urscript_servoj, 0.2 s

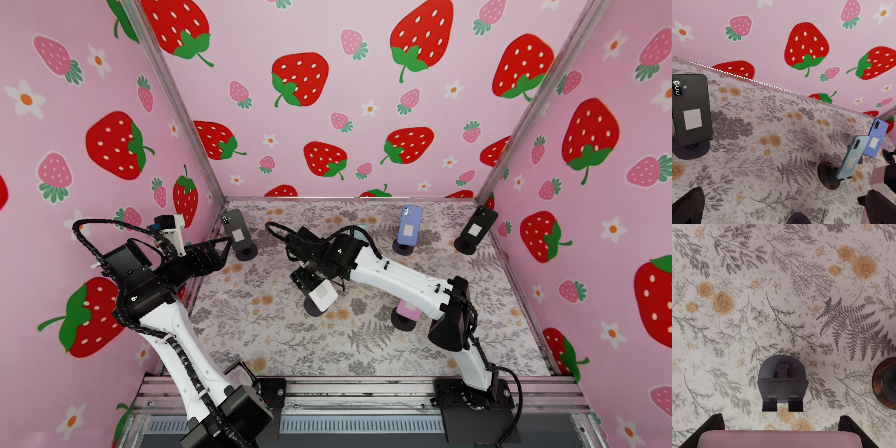R joints 63 124 126 -65 10 13, 263 144 207, 35 32 -88, 72 -69 3, 71. L joints 44 58 67 -50 57 6, 264 366 345, 88 -32 -35, -13 -87 47, 95. Camera -114 70 888, 63 0 -77, 0 -100 0
servoj([1.1026, 2.1631, 2.2038, -1.1337, 0.1722, 0.2344]) # right
rq_move(65) # right
servoj([0.7657, 1.0091, 1.1678, -0.8711, 0.9997, 0.1122]) # left
rq_move(3) # left

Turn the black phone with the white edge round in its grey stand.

rq_move(94) # right
servoj([0.7661, 1.0091, 1.1672, -0.8711, 1.0003, 0.1130]) # left
rq_move(0) # left
